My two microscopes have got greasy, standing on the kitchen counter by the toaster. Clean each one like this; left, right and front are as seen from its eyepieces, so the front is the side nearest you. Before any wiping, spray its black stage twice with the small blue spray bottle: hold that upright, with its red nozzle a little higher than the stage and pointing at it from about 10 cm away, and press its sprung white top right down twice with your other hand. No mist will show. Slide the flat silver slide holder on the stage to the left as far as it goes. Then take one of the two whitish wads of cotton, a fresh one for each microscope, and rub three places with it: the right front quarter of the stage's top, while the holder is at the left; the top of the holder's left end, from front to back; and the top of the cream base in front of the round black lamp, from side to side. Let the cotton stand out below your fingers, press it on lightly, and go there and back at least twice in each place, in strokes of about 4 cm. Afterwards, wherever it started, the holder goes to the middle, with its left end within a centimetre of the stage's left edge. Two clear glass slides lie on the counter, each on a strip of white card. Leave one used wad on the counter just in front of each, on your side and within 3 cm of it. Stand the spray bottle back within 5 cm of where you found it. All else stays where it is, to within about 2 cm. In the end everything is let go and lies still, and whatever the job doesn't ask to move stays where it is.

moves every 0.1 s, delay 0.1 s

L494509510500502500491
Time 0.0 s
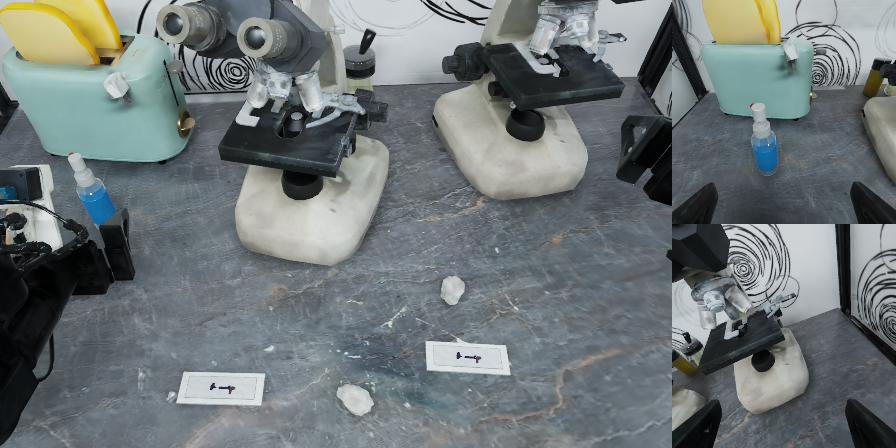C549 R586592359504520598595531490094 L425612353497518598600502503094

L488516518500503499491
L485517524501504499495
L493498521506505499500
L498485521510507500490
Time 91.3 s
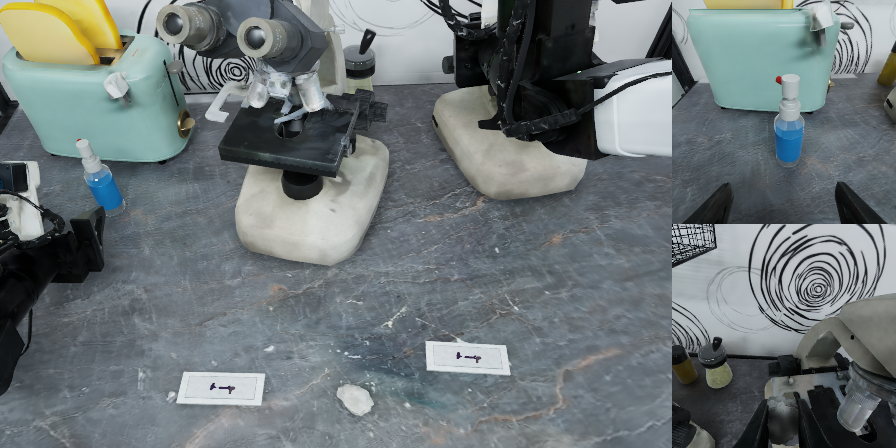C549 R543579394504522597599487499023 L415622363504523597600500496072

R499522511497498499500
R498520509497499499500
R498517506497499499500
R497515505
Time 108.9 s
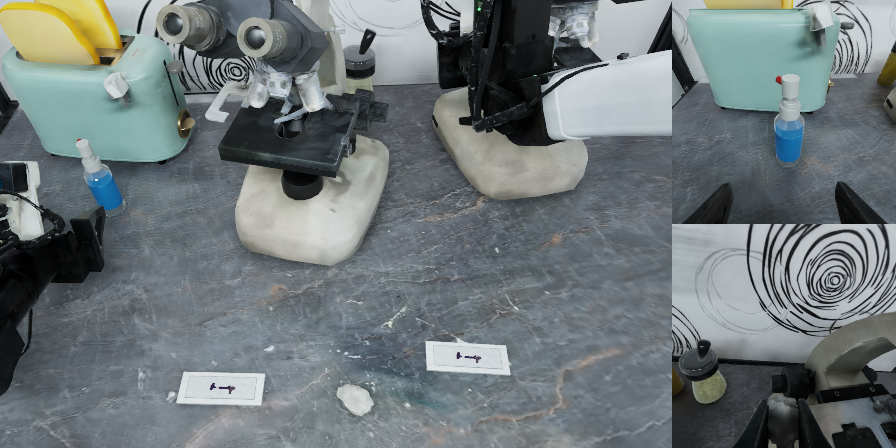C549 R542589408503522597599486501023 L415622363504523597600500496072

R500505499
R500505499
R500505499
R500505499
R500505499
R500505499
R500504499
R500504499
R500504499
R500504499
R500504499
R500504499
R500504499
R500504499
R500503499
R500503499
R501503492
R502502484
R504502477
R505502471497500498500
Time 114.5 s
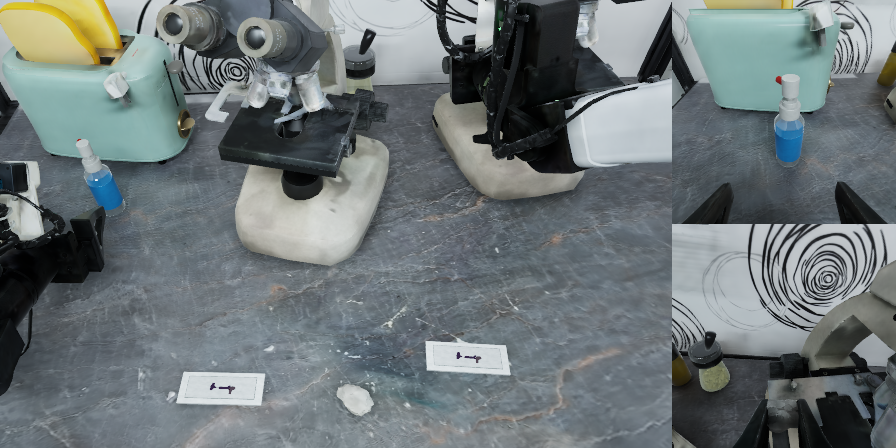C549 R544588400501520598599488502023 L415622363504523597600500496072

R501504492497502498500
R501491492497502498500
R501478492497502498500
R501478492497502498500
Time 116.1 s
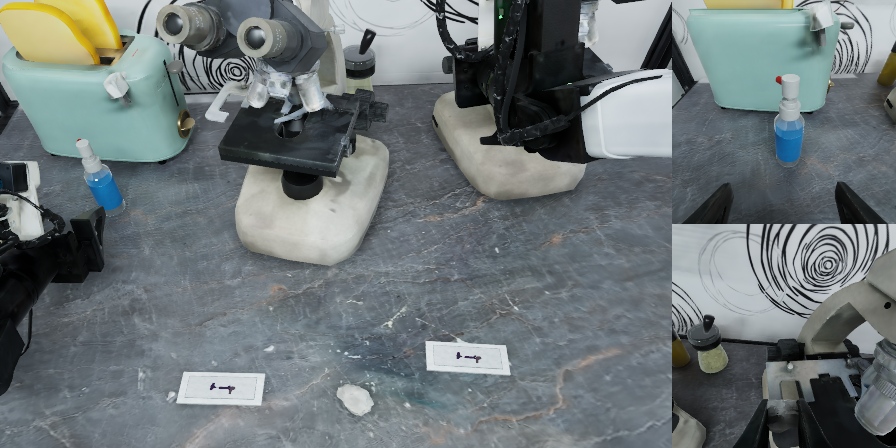C549 R545588396503530595599484502023 L415622363504523597600500496072

R500482503506500502500
R500482503506500502500
R500483503506500502500
R500483503506500502500
R500485504506500502500
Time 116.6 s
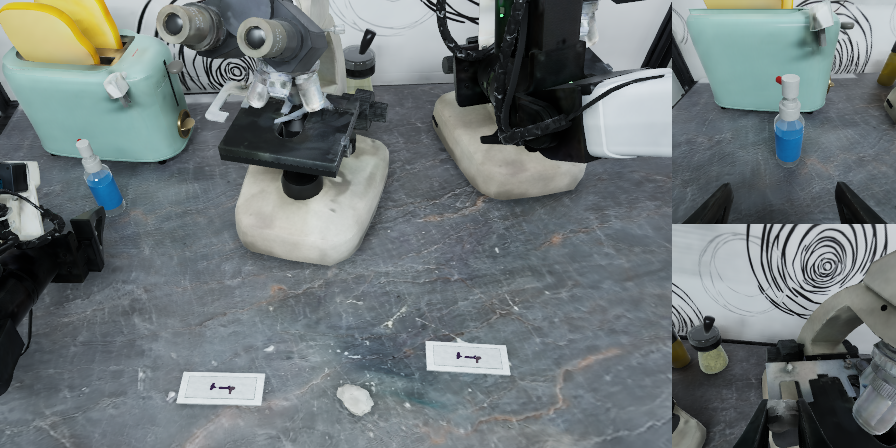C549 R545587396503529596599485502023 L415622363504523597600500496072

R500488503504500501500
R500493502
R500498501
hold
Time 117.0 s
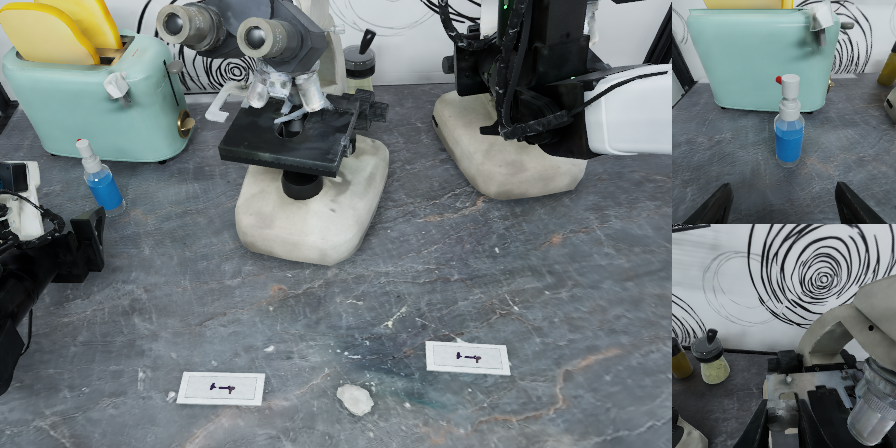C549 R544584397502525597599486501023 L415622363504523597600500496072

hold
R500502500
R500502500
R500503500
R499503500
R499502500
R500502500
R500502500
R500501485500503500500
R499500470500506500500
R501500456499509500500
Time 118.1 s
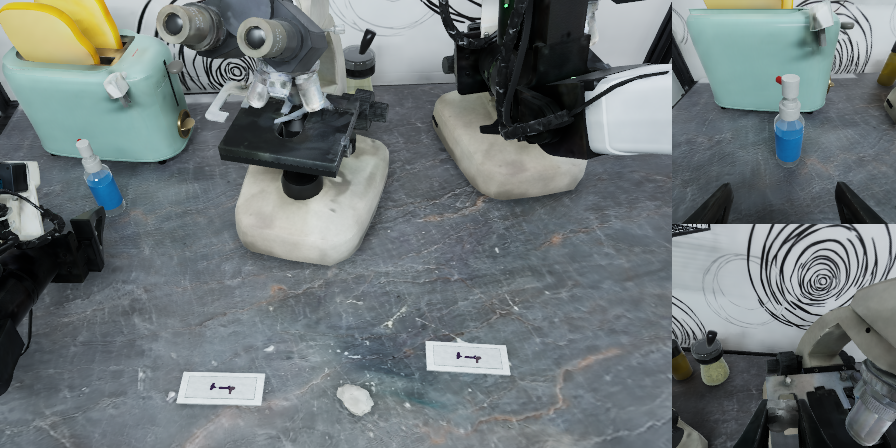C549 R544583396503524597599485500023 L415622363504523597600500496072

R501501465499508501500
R506504465499510501500
R509511462497512500500
R509516453496513500500
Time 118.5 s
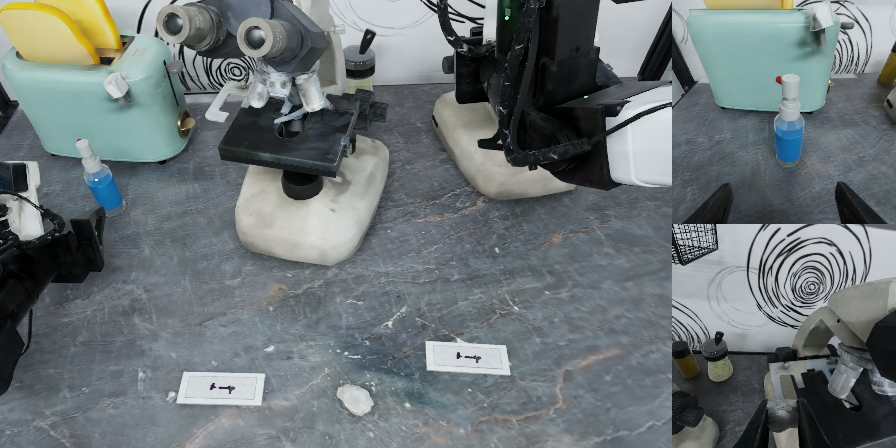C549 R543579385508521597599486494023 L415622363504523597600500496072

R507512465497511500500
R519512468499510504500
R529516469500510506500
R535519463501509508500
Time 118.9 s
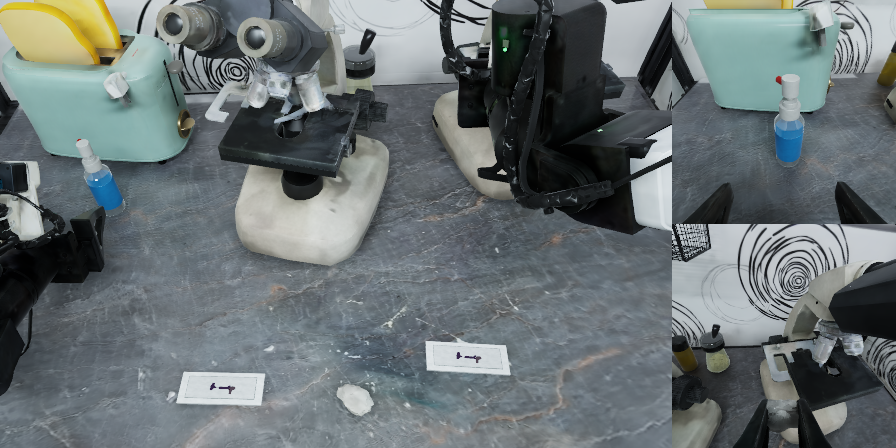C549 R545578374515521597599489487023 L415622363504523597600500496072

R539514470504506512500
R542512478507504514500
R543513484508502516500
R538513491508499517500
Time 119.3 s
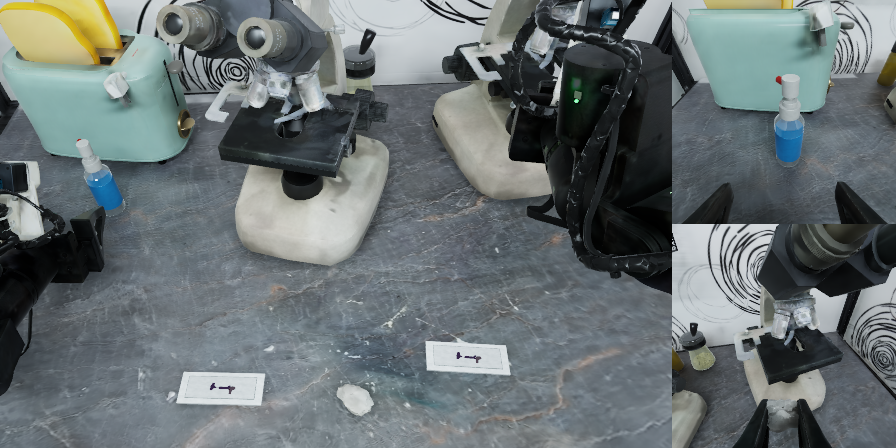C549 R559581364521518596598499479023 L415622363504523597600500496072

R536510497509497518500
R533507501509495517500
R531507506509494517500
R528505511510493517500
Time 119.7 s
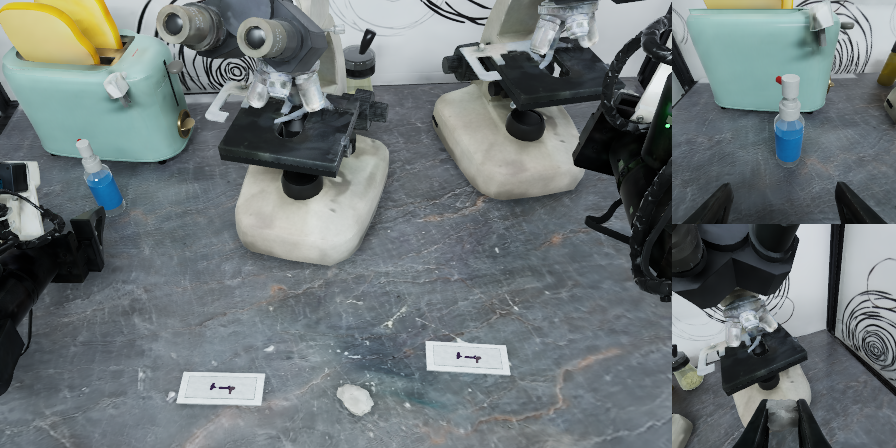C549 R576583363522513597595518475023 L415622363504523597600500496072

R529505514510492517500
R515508512507492513500
R510510518505490512500
R508508526505488511500
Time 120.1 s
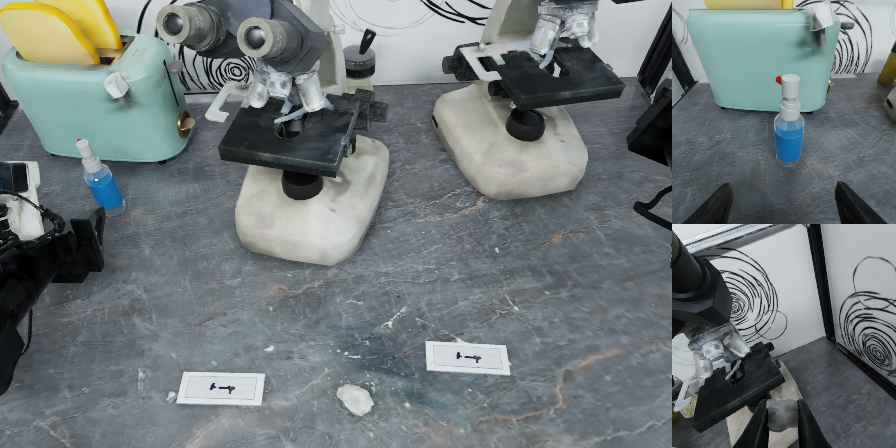C549 R587582367521507598592531478023 L415622363504523597600500496072

R512508530505488511500
R504501537505487508500
R490495540505483506500
R486494533504485504500
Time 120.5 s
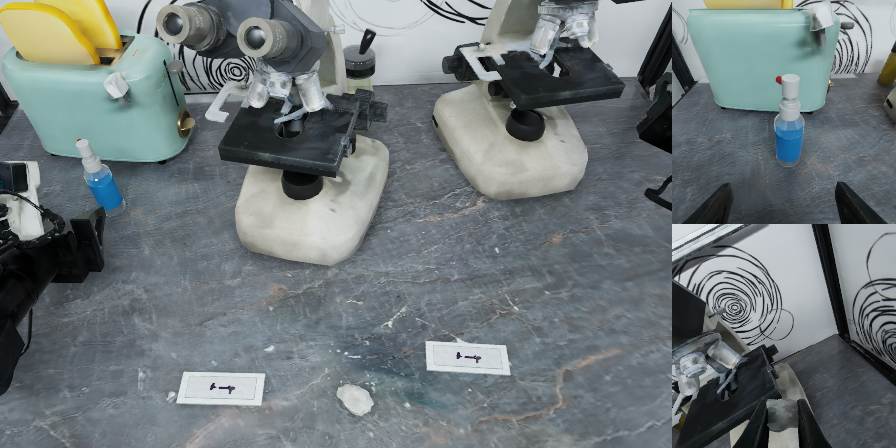C549 R591585376512507599591540486023 L415622363504523597600500496072

R487499530502486503500
R489504526501489502500
R492507526500490502500
R493509522499491502500
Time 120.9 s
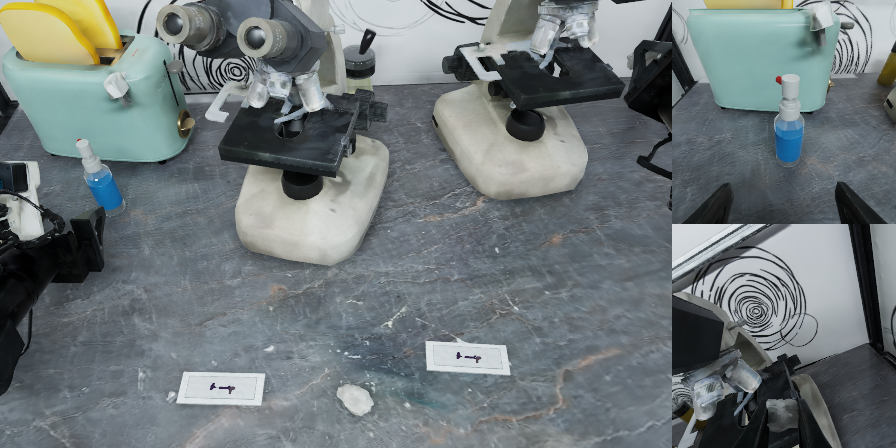C549 R588582386500503600591542499023 L415622363504523597600500496072

R494508513499493501500
R496507507499496501500
R498513503498497501500
R499518503498498502500
